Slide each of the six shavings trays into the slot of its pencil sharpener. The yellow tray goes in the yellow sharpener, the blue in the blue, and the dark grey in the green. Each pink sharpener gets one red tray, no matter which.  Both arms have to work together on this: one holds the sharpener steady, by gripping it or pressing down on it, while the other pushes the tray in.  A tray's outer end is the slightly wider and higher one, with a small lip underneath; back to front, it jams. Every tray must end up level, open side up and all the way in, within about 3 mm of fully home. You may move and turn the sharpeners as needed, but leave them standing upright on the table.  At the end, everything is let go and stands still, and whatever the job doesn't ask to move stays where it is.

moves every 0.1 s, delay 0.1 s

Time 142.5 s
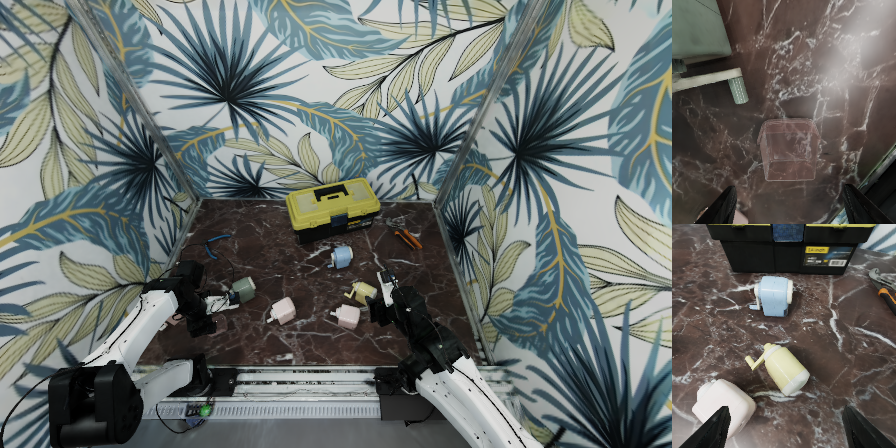C552 R536681324472562574593499536080 L407709311503600502540501408074

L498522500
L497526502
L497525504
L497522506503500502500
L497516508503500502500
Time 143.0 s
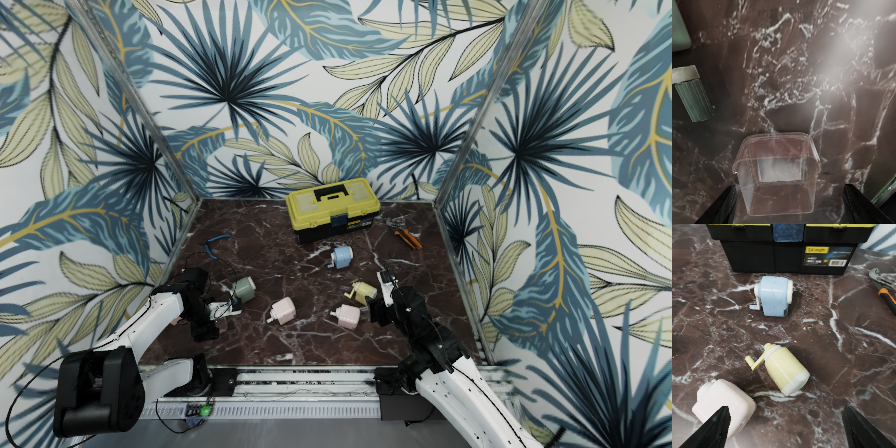C552 R536681324472562574593499536080 L407718309503600498540497409074

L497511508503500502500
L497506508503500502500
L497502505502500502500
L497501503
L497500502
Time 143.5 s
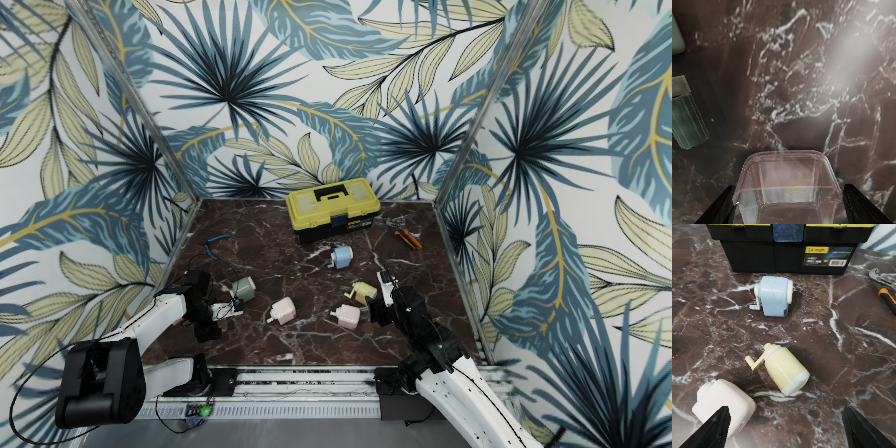C552 R536681324472562574593499536080 L407722311503600501540500408074

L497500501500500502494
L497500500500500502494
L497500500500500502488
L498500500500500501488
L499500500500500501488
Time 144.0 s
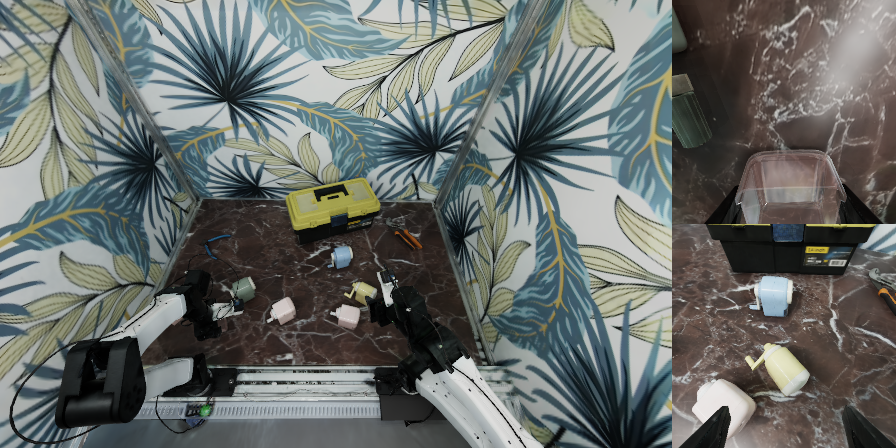C552 R536681324472562574593499536080 L406722311502600501540500408062

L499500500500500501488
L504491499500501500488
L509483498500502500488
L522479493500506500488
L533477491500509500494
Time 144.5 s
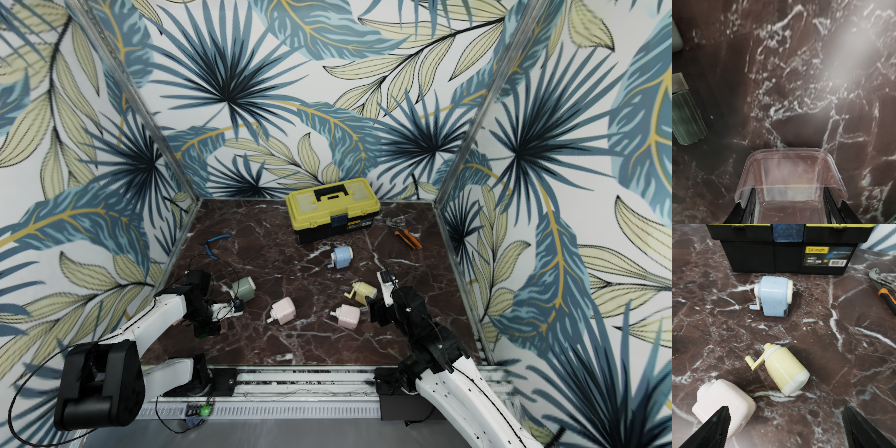C552 R536681324472562574593499536080 L408719311501600502537501407047

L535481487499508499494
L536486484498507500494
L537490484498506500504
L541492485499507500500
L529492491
